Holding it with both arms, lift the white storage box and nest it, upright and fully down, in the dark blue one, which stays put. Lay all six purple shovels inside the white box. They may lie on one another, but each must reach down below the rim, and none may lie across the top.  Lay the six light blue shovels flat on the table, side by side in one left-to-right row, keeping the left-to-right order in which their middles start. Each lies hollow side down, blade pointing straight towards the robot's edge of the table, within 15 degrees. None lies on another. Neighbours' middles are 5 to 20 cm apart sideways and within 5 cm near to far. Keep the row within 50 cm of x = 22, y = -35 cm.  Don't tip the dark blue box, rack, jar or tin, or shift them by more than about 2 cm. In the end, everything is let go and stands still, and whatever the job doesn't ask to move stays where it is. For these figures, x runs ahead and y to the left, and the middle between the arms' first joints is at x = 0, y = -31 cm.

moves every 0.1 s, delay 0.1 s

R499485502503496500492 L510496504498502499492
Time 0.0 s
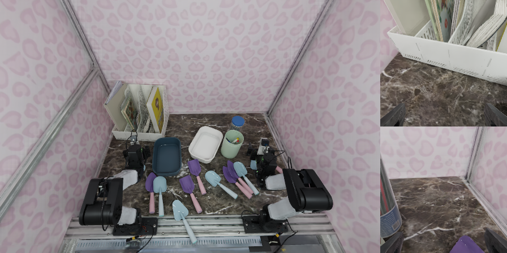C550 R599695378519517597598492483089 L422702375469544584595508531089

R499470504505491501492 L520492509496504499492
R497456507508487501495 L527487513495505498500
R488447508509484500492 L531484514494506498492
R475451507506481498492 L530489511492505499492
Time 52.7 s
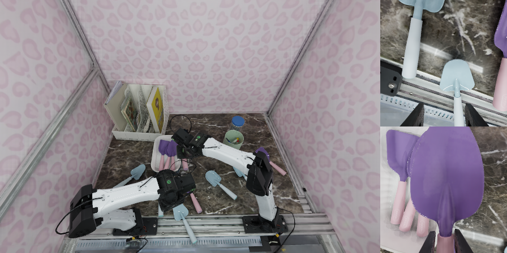C550 R487693359474590536596521517019 L480701298500600500591500542047

R469501510504510503490
R468504509503511503490
R475503509503510502490
R475510508503511502490
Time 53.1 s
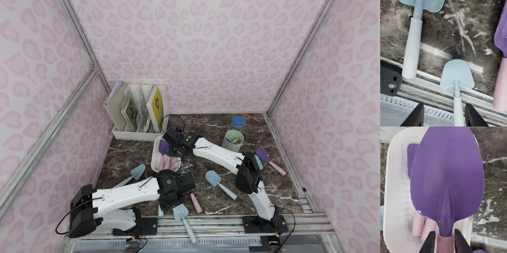C550 R475693362471588539596526511019 L480701298500600500591500542047

R475515507502512501490
R480520508502510500490
R489527505502507497490
R500530502501505495490
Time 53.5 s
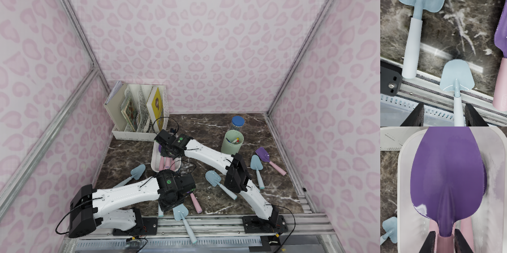C550 R469698363472587540596528505019 L480701298500600500591500542047

R502527503502504495490
R500527504503504495490
R500526504503503495490
R499522503503503496490
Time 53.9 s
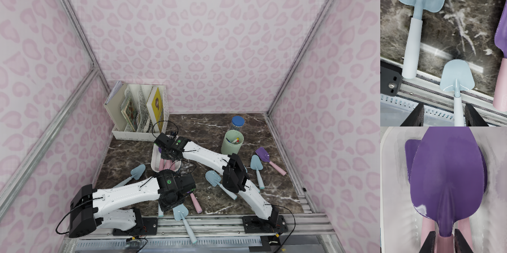C550 R469704363475588540597526503019 L480702298500600500591500542047

R500519502503503496490
R499517502503503496490
R499518502503502496490
R500519501502502496490
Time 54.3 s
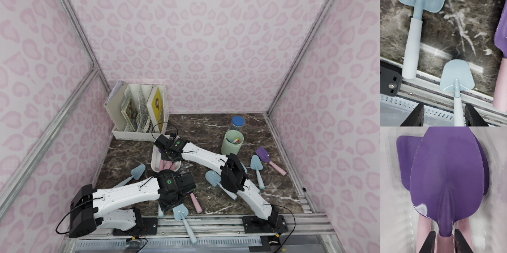C550 R469707363477589540597524502019 L480701298500600500591500542047

R500518501502502496490
R500516501502502496490
R500514500502502496490
R500512500502502497490
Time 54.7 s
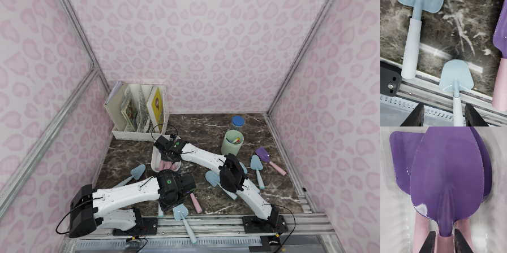C550 R469710364478589540597523502019 L480701298500600500591500542047

R500509500503502497490
R500508500503502497490
R500508500503502497490
R501508500502502497490
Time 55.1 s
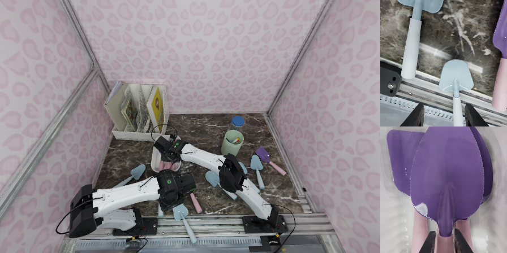C550 R469710364479589541597523502019 L480701298500600500591500542047

R501507500
R501504500
hold
R500498499
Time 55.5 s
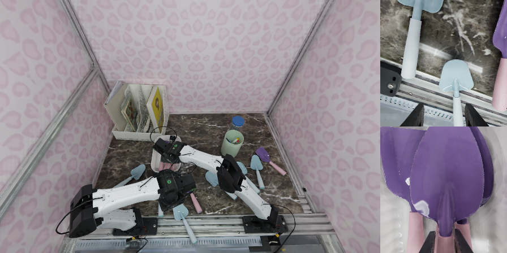C550 R469713364481589542598520501019 L480701298500600500591500542047

R500497499
R500497500
R500497500
R500497499
R500497500
R500497500
R499497500
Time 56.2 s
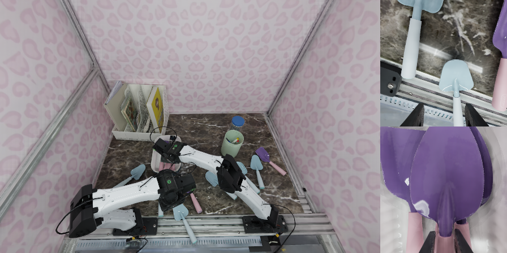C550 R469712364482589542598520501019 L480701298500600500591500542047

R499498500
hold
hold
hold
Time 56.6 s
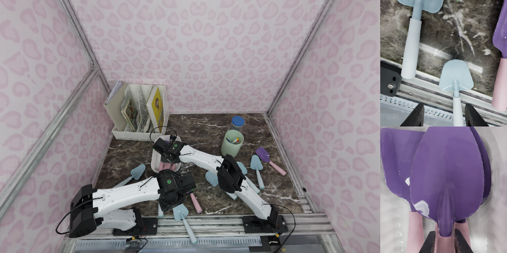C550 R470712364482589542598520501019 L480701298500600500591500542047

R499500500500499501518
R499500500500499501518
R499497498500500501515 L509505501503501501500
R501495497 L519510502506501502500
R502480496500500502500 L527513503508500502500
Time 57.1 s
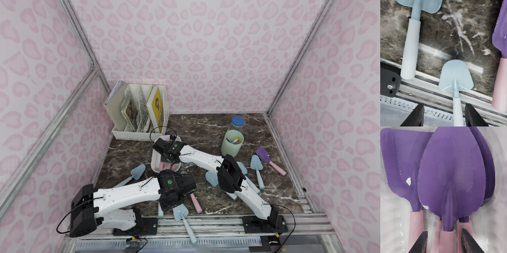C550 R469712364481589542598520501035 L482703298498600502592501540047

R502465497501500504500 L530514505510498501500
R502464497501500504500 L522509506508497499500
R500449500502500506500 L522508507508497498500
R499438502503500508500 L524508508507497499500
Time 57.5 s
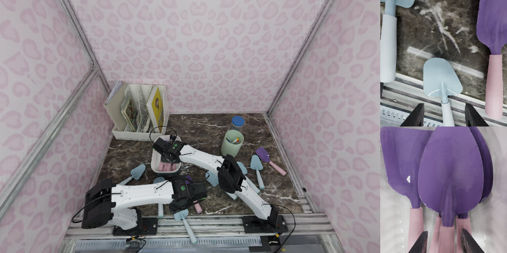C550 R469709363481589541598520501035 L490707298496600509592500539047

R500444502503500508500 L520506506506498499500
R518456499499497503500 L522507510502498499500
R535468496496493498500 L522507513500498498500
R536476495495492496500 L520506512
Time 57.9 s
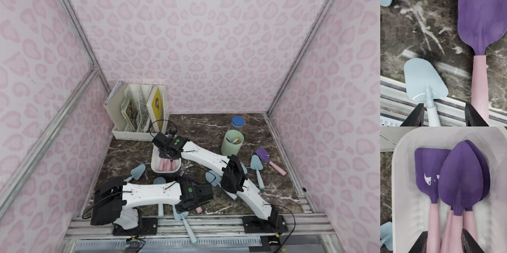C550 R470697362476588541597525504035 L497709300497599512592498539047

R543481497495492495500 L522509517494499497500
R544485496495491494500 L523509522489500497500
R542489491495490494500 L524508522487501496500
R542489490495489494500 L516506511489502497500
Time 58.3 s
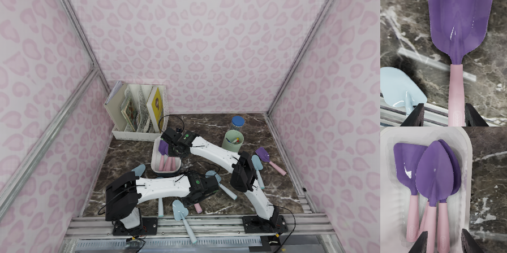C550 R483695362480592534598519509035 L504711309498600507591499542047

R543491489495489494500 L507503499492504498500
R542492489496489493500 L502502494495503499500
R544495488496489493500 L500502495496501499500
R544497487496488493500 L499502496496500500500
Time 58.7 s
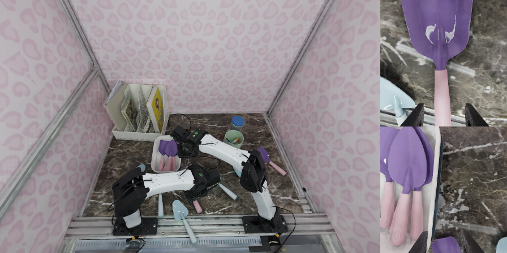C550 R495695359484595527598512517035 L506712309500600503592498540047

R542498486495489494500 L499502496497500500500
R542499485495488494500 L498502497
R543501483495488494500 L498502498
R540502483495488494500 L498502499
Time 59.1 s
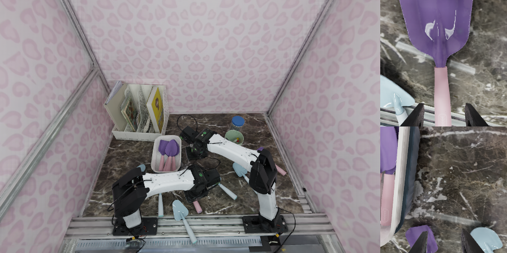C550 R508698355489597520597506526035 L507712308501600501592498539047

R539502481495487495500 L497502499
R539504480495486496500 L497502500
R537504480496487496500 L497502500
R535504479496486497500 L498502500
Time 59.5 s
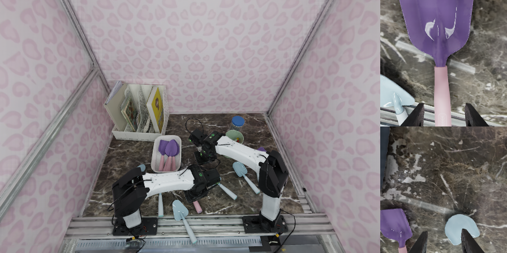C550 R520701349494599513593501536035 L507712308501600501592499540047

R534504478496485498500 L498502499
R531504479496486498500 L498501499
R532505477496485498500
R532506475496484498500
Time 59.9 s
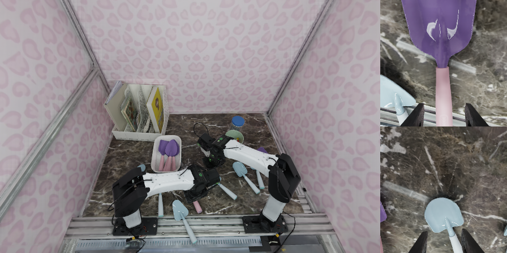C550 R530704344497600509588499547035 L506712308501600500592499540047

R531506474496485498500
R531506473496485499500
R530506473497484500500
R530507472496485499500
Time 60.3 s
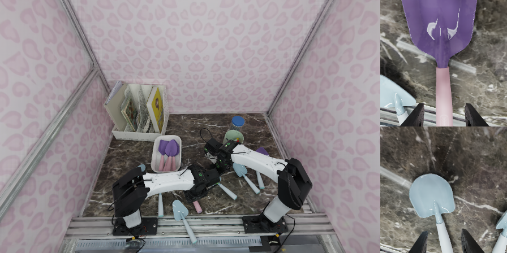C550 R540707336498600505580498559035 L506712308501600500592499540047

R520504480497488500500
R516503484498490500500
R517504484498491500500
R519504483498492500500
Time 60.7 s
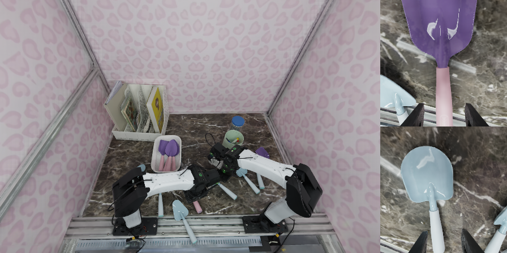C550 R545709331499600503574498568035 L506712308501600500592499540047

R517502484498493500500
R513501487498494500500
R512502488498495500500
R512503488498496500500
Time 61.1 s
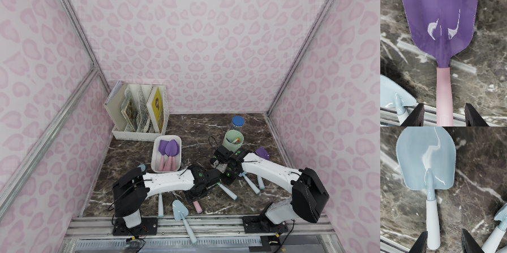C550 R548709328500600502569498572035 L506712308500600500592500540047

R512503488498496500500
R511502488498496500500
R510501490498496500500
R509501492498498500500
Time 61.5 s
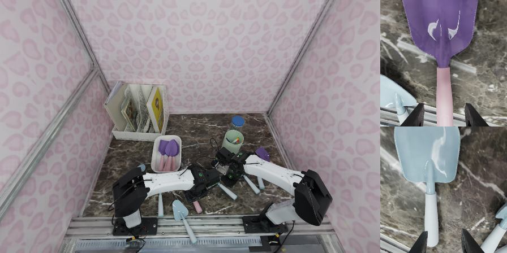C550 R550710326500600502567498575035 L506712308500600500592500540047

R507500493
R506500493
R506500493
R506500493
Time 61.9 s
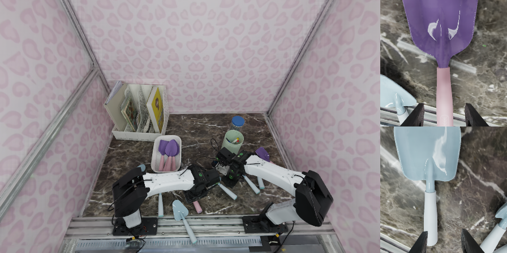C550 R551710326500600502566498575035 L506712308500600500592500540047

R505500494
R504500495
R502501496
R501501497
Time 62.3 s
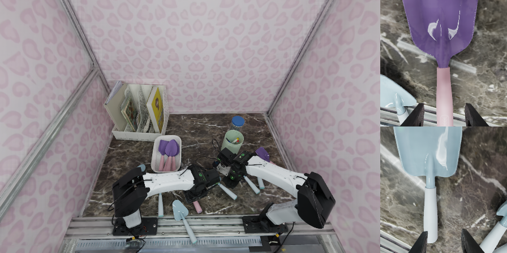C550 R552710325500600501566499575035 L506712308500600500592500540047

hold
hold
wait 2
L499512501
L498524502500499500500
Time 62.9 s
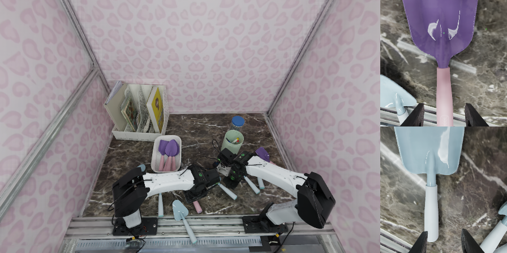C550 R552710325500600500566500575035 L506713308500600500592500540047

L499531502
L504533504
L507526505
L508520506501499497500
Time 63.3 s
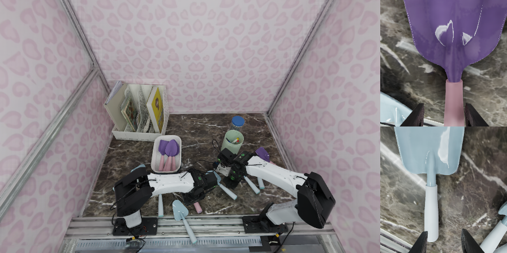C550 R552710325500600500566500575035 L503721307498600499592502540047

L508511506501499497487
L507508505500499498487
L505506504500499499460
L504506503500499499466
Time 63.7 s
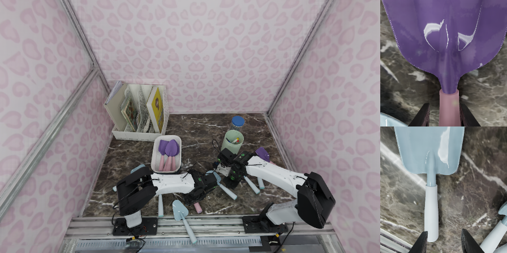C550 R552710325500600500566500575035 L505723308500600500592500540022

L503504503500499499480
L504503503500499499480
L503491502500499500480
L503478502
L511464506501507497490
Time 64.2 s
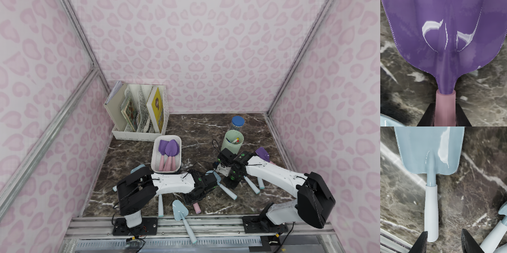C550 R552710325500600500566500575035 L505722308500600500592500540022

L518454509503514494490
L511446521504520494490
L500442531506523494490
L485449536506520496490
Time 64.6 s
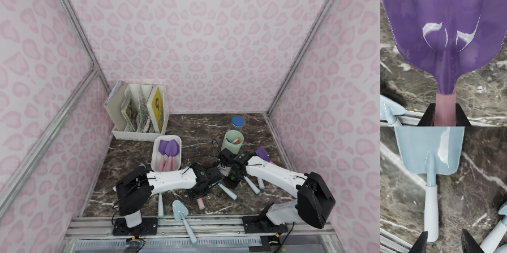C550 R552710325500600500566500575035 L510709315506600503596493528022

L475459533506518498490
L472467530505517500490
L482476519504514500490
L483477520505512500490
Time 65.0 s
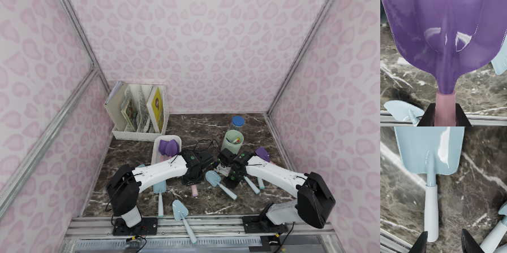C550 R552710325500600500566500575035 L502701326507600506598492517022

L479478522506511499490
L474475528506510499490
L480477524506507498490
L480480523506507499490
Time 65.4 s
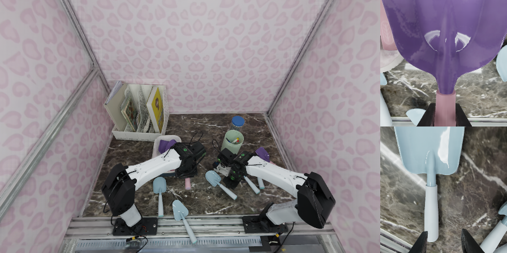C550 R552710325500600500566500575035 L494698333506600508599493512022

L478482523506508499490
L473482528507507499490
L480482523506506499490
L480484522506506499490
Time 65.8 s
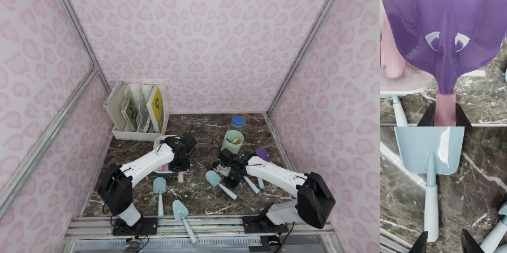C550 R552710325500600500566500575035 L486696340504599510599495509022

L478486524506506500490
L472487530506505500490
L480487524506504499490
L481488524506505499490
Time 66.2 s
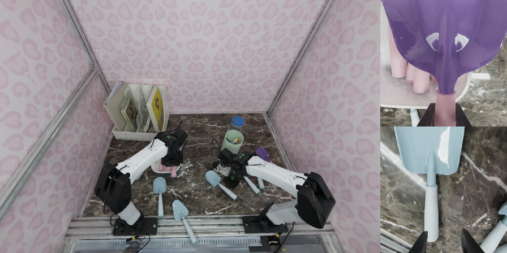C550 R552710325500600500566500575035 L476696347503599511600497509022

L479491526505506499490
L474493532505505499490
L482493526505504499490
L484498525504506498490
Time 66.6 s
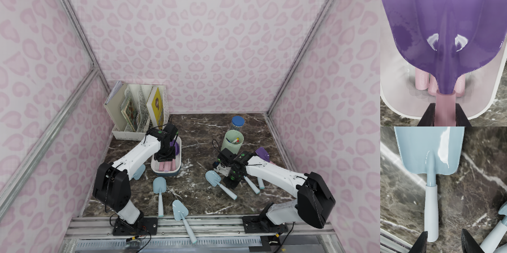C550 R552710325500600500566500575035 L467696353501599512600498508022

L482502527503506497490
L477504532503505496490
L484502528504504496490
L499504519505506496490
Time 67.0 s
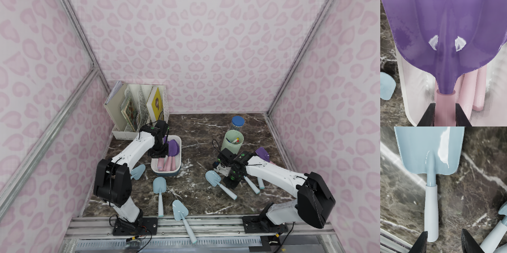C550 R552710325500600500566500575035 L457699358500599510600499508022

L509507513505506496490
L511514510504505496490
L509518506503504496490
L509517506503503496490
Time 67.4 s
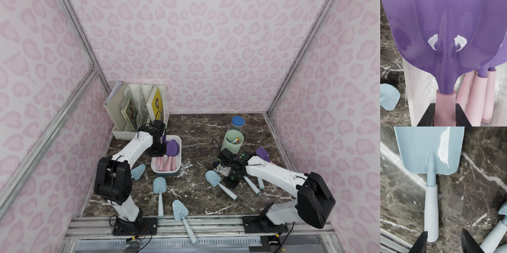C550 R552710325500600500566500575035 L457703360501599512600499506022

L509512507503503496490
L510508509504503496490
L509507508503503497490
L509508506503503497490
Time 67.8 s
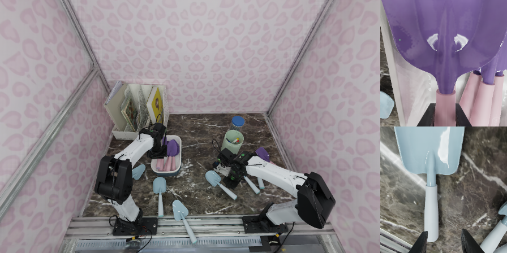C550 R552710325500600500566500575035 L457707360501599513600498505022

L508508506502502497490
L508509505502502497490
L508506506502502497490
L508503505502502496490
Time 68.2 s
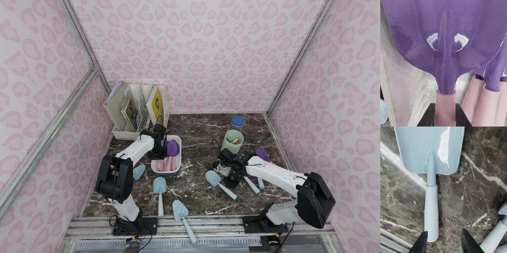C550 R552710325500600500566500575035 L457710360501599512600498505022

L508500505502502496490
L508500504502503497490
L509500504502503497490
L508500504502503497490
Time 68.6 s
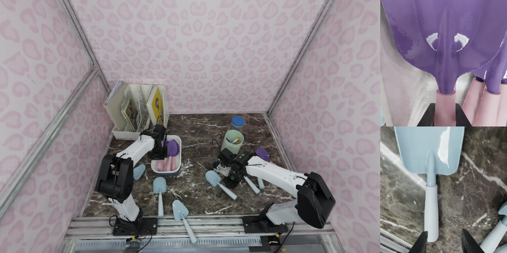C550 R552710325500600500566500575035 L457710361502599513600498505022

L507500503502502497490
L505500502
L503500500
L503499500
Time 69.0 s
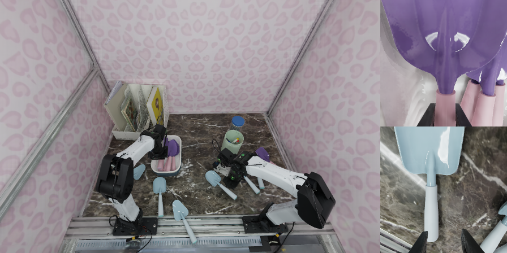C550 R552710325500600500566500575035 L459710362504599514600495503022

L502499500
hold
hold
hold
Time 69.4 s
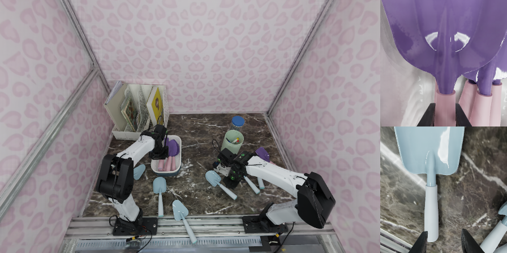C550 R552710325500600500566500575035 L459710362505599514600495503022

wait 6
R494504499500501500500 L499498500500500500515
R488508498500503501500 L499498500500500500515
R483512498499505500500 L499495499500500500513
R481516497499506500500 L499492499
R485523499499505500500 L499479499
